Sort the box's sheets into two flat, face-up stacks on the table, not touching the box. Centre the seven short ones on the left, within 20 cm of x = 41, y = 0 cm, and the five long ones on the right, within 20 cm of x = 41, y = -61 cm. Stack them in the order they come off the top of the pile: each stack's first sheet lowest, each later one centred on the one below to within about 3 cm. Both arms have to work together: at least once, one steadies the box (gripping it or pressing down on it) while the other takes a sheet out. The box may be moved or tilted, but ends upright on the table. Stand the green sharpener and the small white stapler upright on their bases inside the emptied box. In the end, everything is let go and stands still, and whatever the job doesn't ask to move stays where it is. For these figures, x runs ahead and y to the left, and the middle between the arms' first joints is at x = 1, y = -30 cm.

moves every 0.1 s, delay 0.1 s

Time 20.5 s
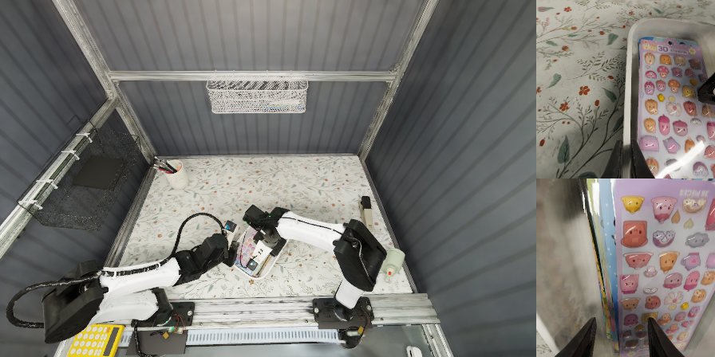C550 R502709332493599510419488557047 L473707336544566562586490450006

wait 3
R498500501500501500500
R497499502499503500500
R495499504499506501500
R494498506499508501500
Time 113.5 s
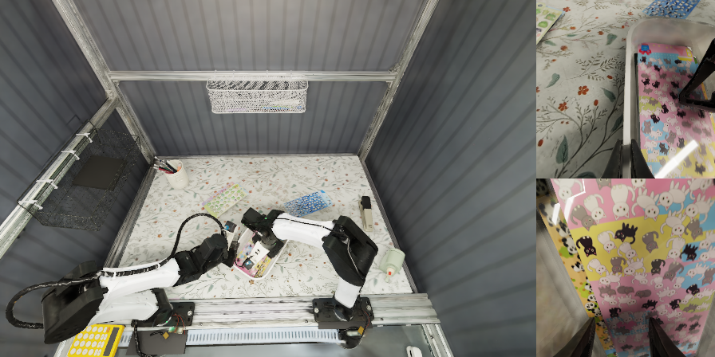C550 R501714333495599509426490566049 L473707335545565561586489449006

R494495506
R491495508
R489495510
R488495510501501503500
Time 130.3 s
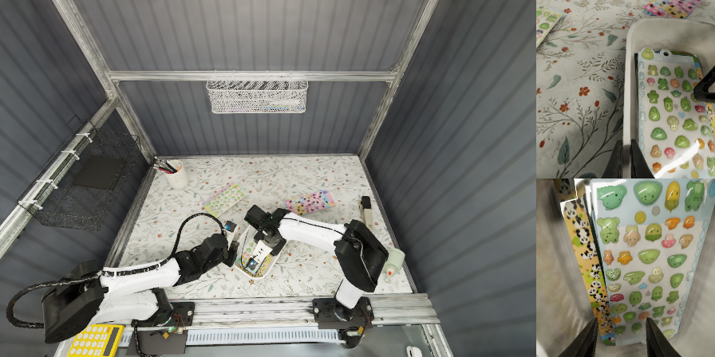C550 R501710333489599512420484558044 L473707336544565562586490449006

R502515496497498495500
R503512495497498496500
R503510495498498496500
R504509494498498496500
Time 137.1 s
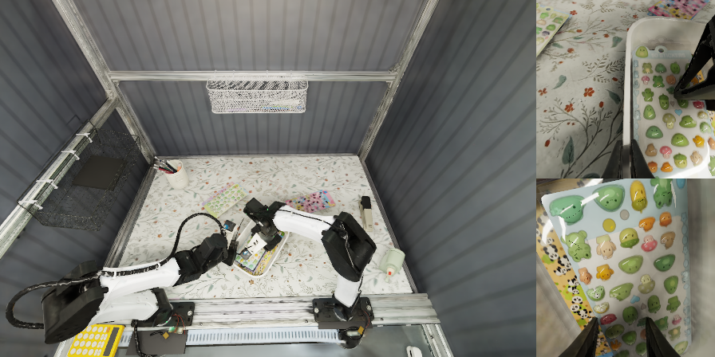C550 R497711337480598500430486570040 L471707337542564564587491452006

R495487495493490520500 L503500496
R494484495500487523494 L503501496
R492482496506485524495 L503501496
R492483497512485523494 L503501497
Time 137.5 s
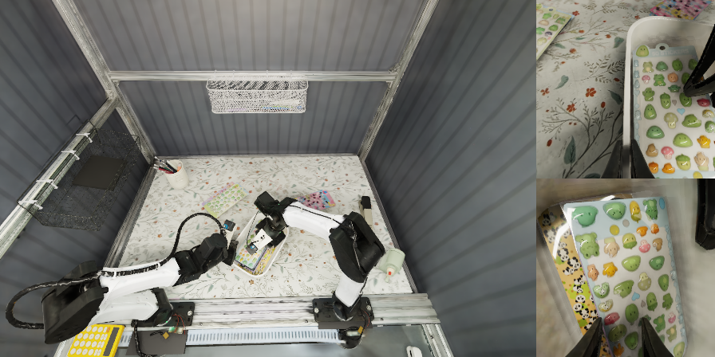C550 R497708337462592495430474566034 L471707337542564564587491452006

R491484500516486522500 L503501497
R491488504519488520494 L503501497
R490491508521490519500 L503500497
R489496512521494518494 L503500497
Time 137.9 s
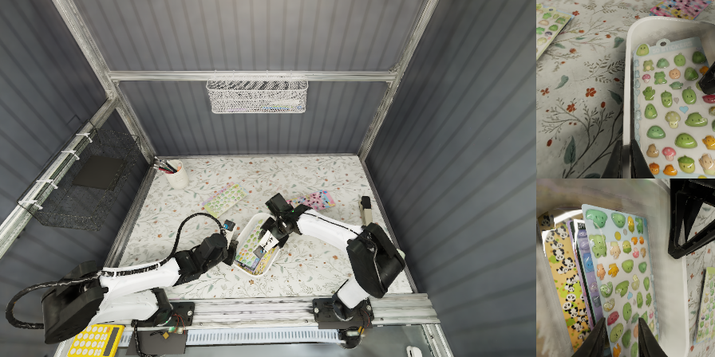C550 R493702339441580506433446551027 L473707336545565562585491448006

R497506506517497512500 L498499502
R505517498507499503500 L492498509501493500494
R507522495500500496500 L491498510501492500494
R511524492495500492487 L492498509501493500494
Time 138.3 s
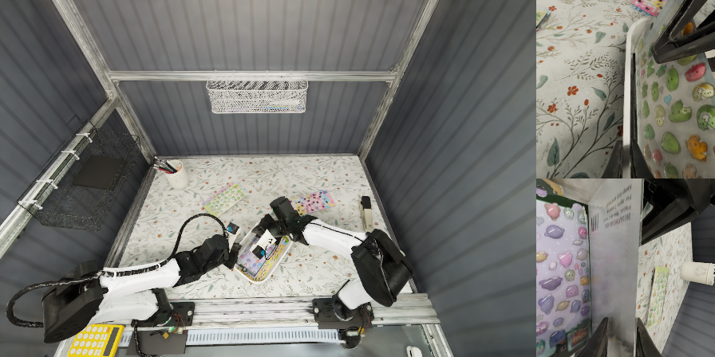C550 R488698344427566520443426537024 L475707334548566558582490444006

R515530488492500489487 L493498507501494500494
R518532487491501488480 L495498505501496500494
R519531485492501489485 L500498501
R519514484492501491491 L503498499
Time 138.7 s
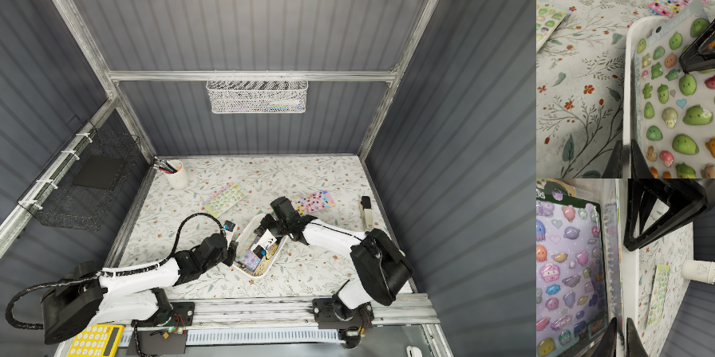C550 R492703343432571519439431539003 L470707337541566563587491452006

R514490484494500495500 L507499497500503499494
R520475481494500496500 L507499497500503499494
R526465479494500497500 L507499498500503499494
R531469476494499498498 L506499498
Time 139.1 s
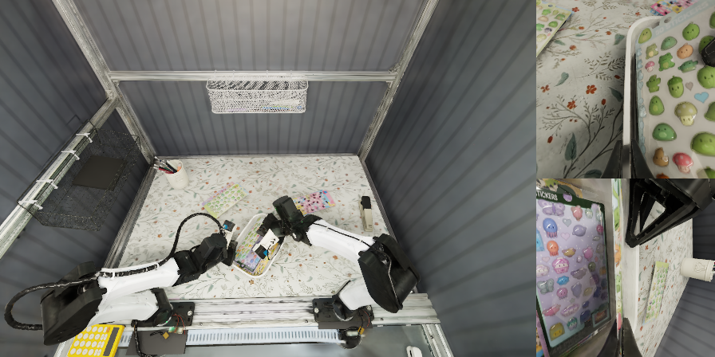C550 R494694342430569521440428536003 L471707336542565563587491451006

R530469478495499500498 L504500498
R523484480494499498498 L502500499
R517504478490498495498
R510515477487497494498 L498499503
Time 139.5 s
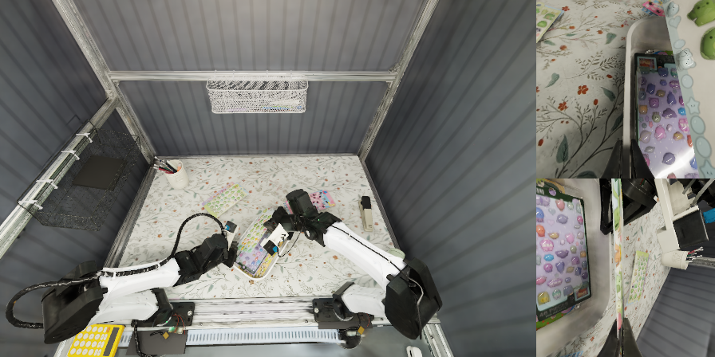C550 R499682343427563528446423533003 L473707335545566561585490448006

R509517478487497494498 L498499503
R509517478487497494498 L498499503
R509517478487497494498 L498499503
R508516479488497494498 L499499503
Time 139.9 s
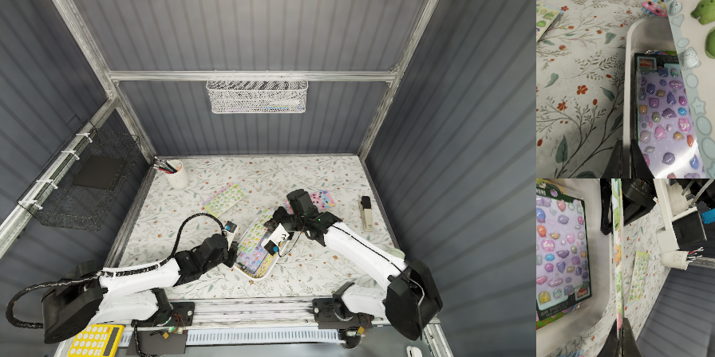C550 R499682342427564526445424534003 L473707335545566561585490448006

R508515481489497494498 L499499502
R507513484491498495498 L499499502
R506512488493499495498 L499499502
R507511492495500495498 L499499501
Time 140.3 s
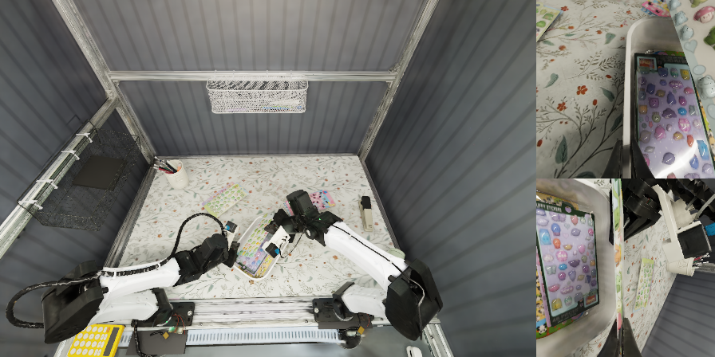C550 R500683339428566520443426537003 L473707335545566561585490448006

R506511493495500495498
R505509495497501496498
R504506500500502497498
R502503503502502498498
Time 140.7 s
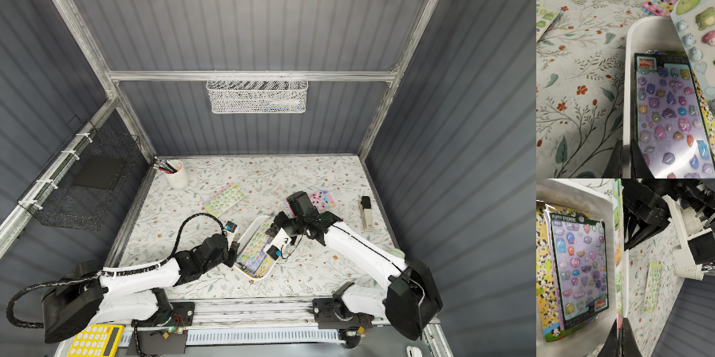C550 R501685336429568516441430540003 L473707335545566561585490448006

R502503504502502498498
R502503505502502498498
R502502504
R502502503
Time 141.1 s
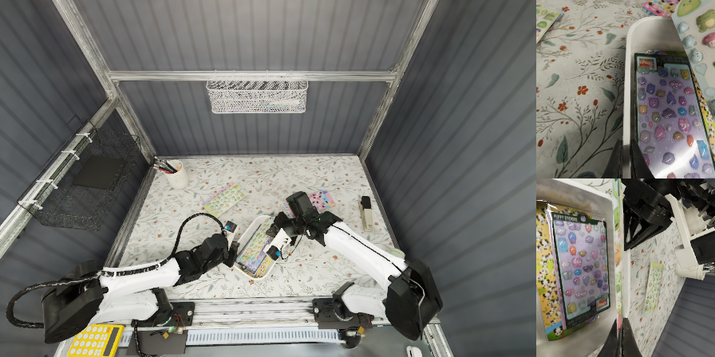C550 R501685337430569517441430540003 L473707335544566561585490449006

R501501502
hold
hold
hold
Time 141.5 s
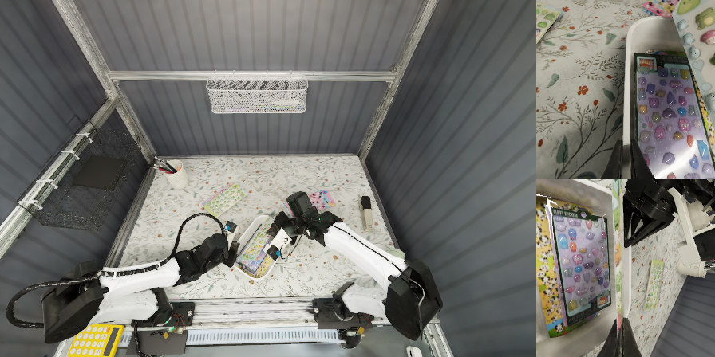C550 R501685337430569518441430540003 L473707335544566561585490449006

hold
hold
R507501513501505502498
R513501526502510503498
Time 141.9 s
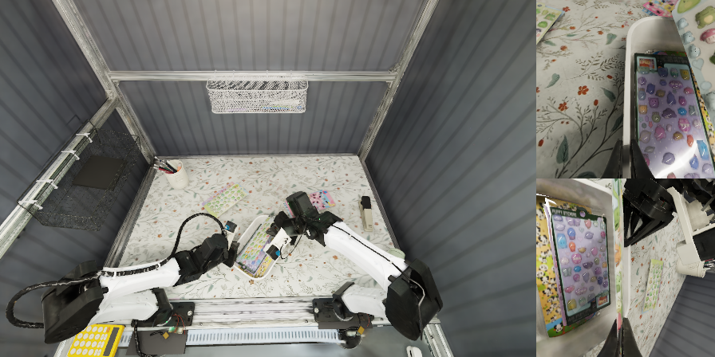C550 R501685338430569519441430539003 L473707335544566561585490449006

R519501537503515504498
R522500543503517505498
R520501541502516504498
R516503543502516504498
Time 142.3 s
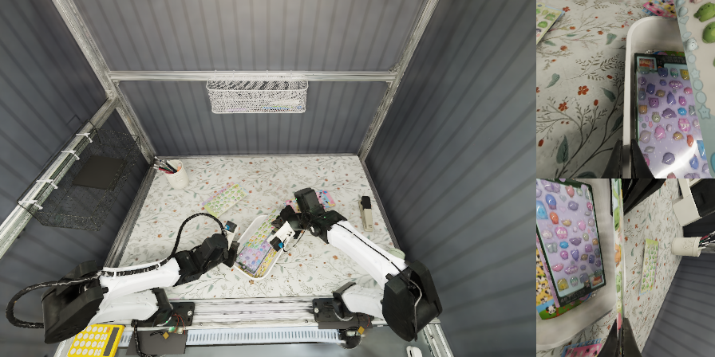C550 R508685349431565532450425544003 L473707335544566561585490449006

R513505545502517505498
R509504537501514504498
R495505535501510505498
R482506534502507505498
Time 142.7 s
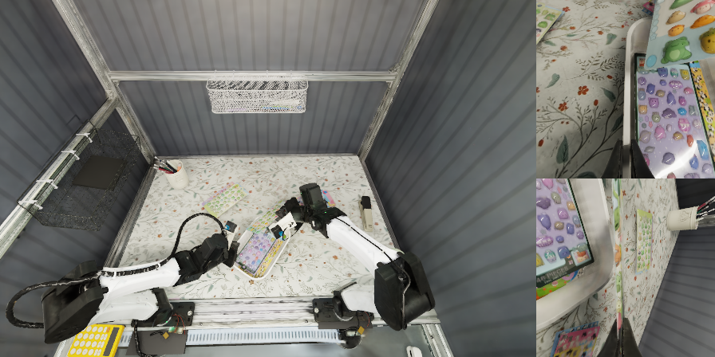C550 R510687360434562542458423548003 L473707335544566561585490449006

R480506532502505504498
R472501531503503505498
R466494532505502506498
R462495533506501506498
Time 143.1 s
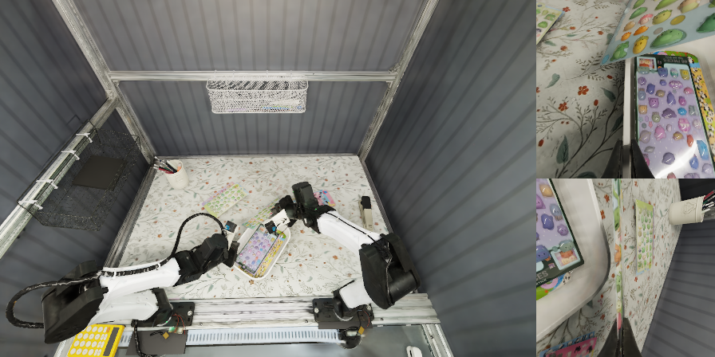C550 R503691366434561543459422548003 L473707335544565561586490449006

R460499533505500506498
R461500533505500505498
R460500534505500505498
R471497526504501505498
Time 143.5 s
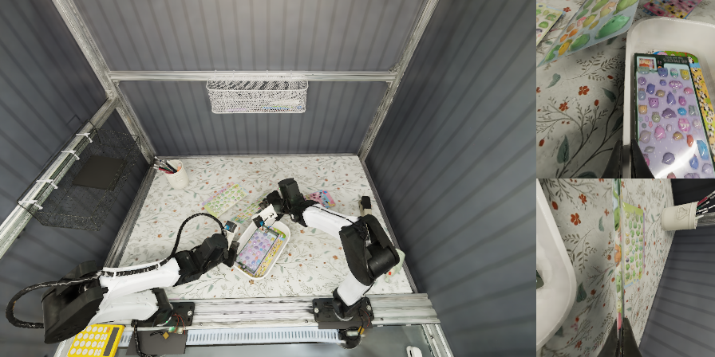C550 R491694374431558543460420544003 L473707335544565562586490449006

R471498525504501505498
R469500526503501505498
R462502529503500505498
R459504530503500505498
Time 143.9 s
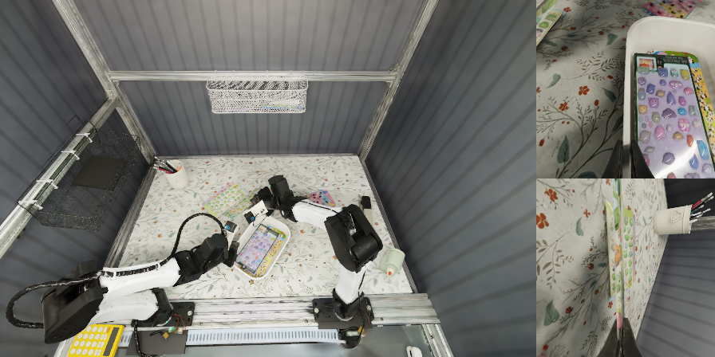C550 R481695380428555543461417541003 L473707335544565562586490449006

R460505529503500505498
R461505529503500505498
R462508529503500505498
R462511529503500504498
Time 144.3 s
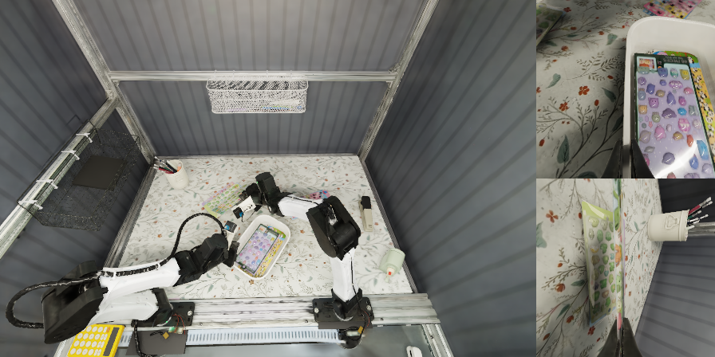C550 R468699388425551543463415536003 L473707335544565562586490449006

R469511525502500504498
R474518523501500503498
R478525521501501503498
R481529520500501503498
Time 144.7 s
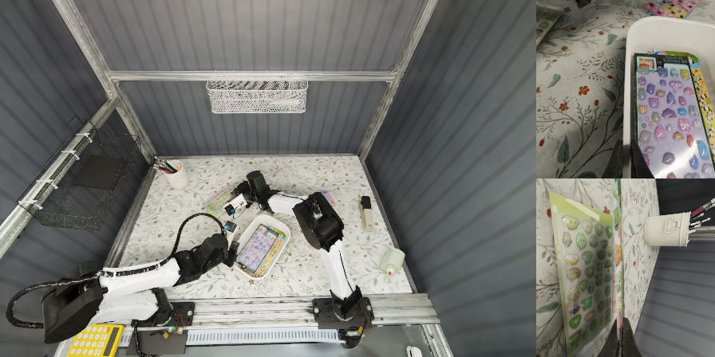C550 R461703394424549543463413534003 L473707335544565562586490449006

R483531517
R488517512500502502514
R492501510500502503512
R501499501499502502517
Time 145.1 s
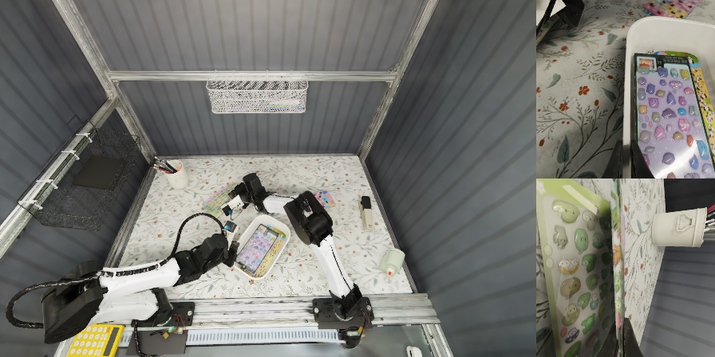C550 R457710397424549543464413534015 L473707335544565562586490449006

R506498496499502502508
R513498489499501502508
R519493484
R522466491502502503505
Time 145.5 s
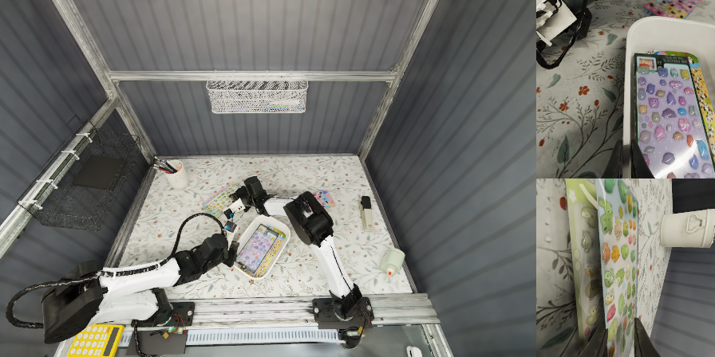C550 R462715391425552541461416537025 L473707335544565562586490449006

R523444500503502504500
R529437499501501502505
R540446493497501499500
R545472481491500494500
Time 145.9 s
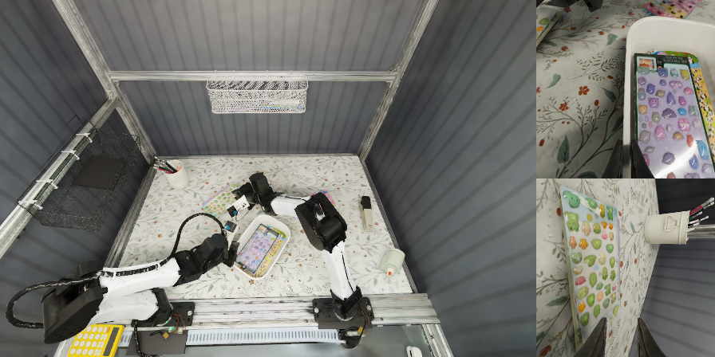C550 R470694390425548545465413535030 L473707336544565562586490449006

R544494472487500490500
R541508467485499488500
R531511473487499490500
R532508474487499490505
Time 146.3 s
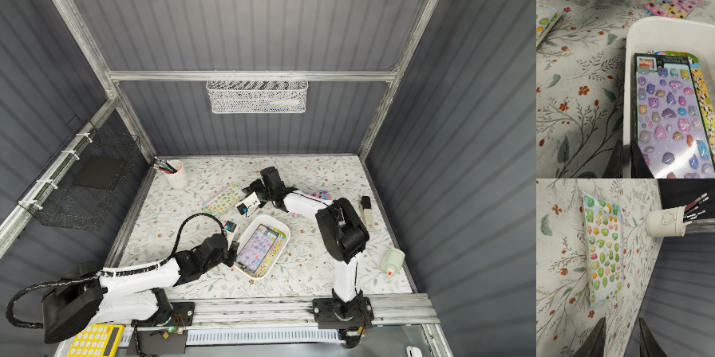C550 R480693383430559540457421543031 L473707336544565562586490449006

R535505473487500490505
R541504468486500489500
R534503474489500492500
R534503473488500491500
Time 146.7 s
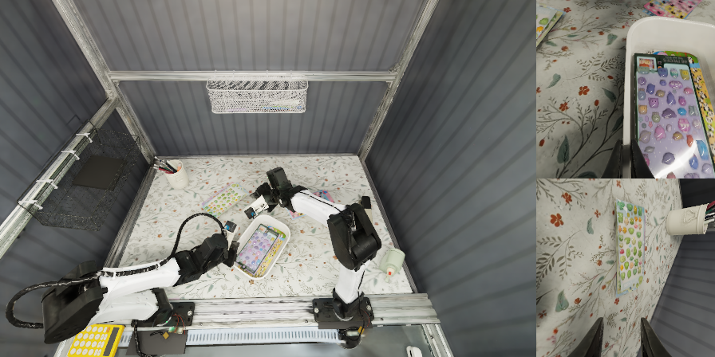C550 R490692376436568535451429550034 L473707336544565562586490449006

R536506470487500490500
R541506466485500489500
R535505471488500491500
R534505469487500490505
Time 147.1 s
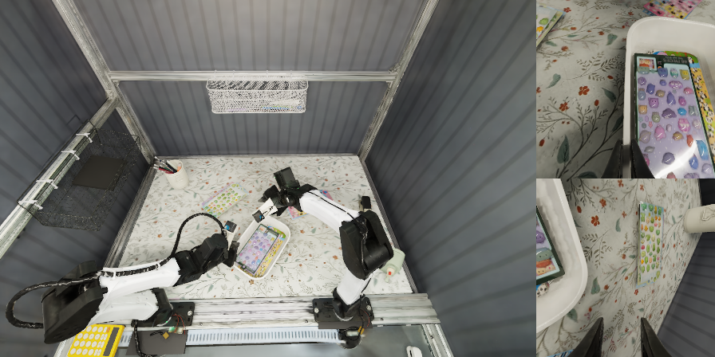C550 R498691369441575529446437555034 L473707336544565562586490449006

R534508464486500488505
R534509464486500487500
R526511459487499483500
R518515454487498480500
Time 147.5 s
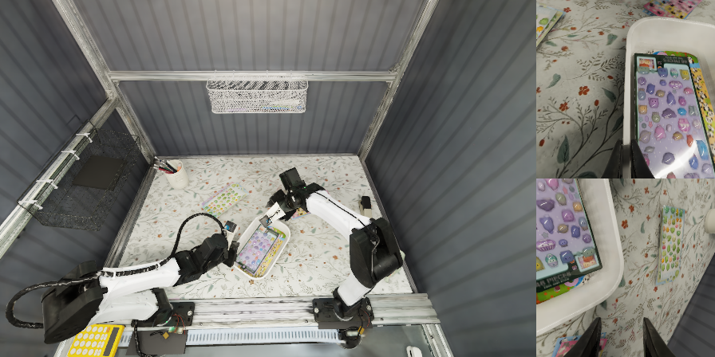C550 R506692359451585520439450561038 L473707336544565562586490449006

R513514461489498482500
R506513459490497481506
R503512460491497480506
R502509465492498482500
